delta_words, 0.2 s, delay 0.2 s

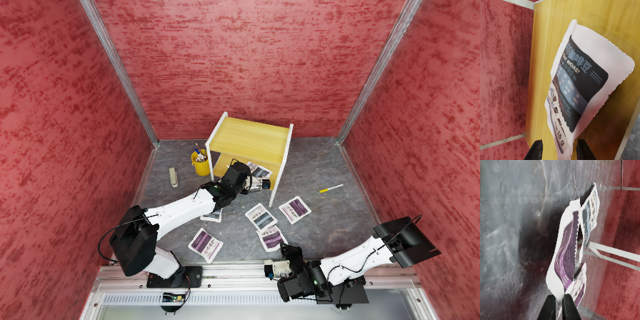R 165 811 223, -29 56 78, -21 -83 52, 4. L 25 658 469, 35 52 77, -1 83 -56, 25. Camera 863, -1 77 64, 100 1 0

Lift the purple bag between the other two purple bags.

R right 5 up 27 near 8 tipnear 1 tipright 1 close 4 L left 1 down 16 away 1 tipnear 2 cw 1 tipleft 3 open 1
